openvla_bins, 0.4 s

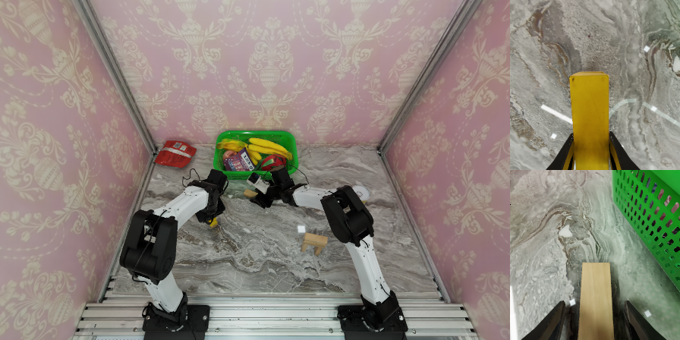R 0 108 1039, -70 15 70, 42 -71 57, 58. L -175 171 930, -14 43 89, 85 -40 33, 29. Camera 897, 0 -62 -78

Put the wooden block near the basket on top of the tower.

128 128 128 128 128 126 0 128 128 128 128 129 129 146
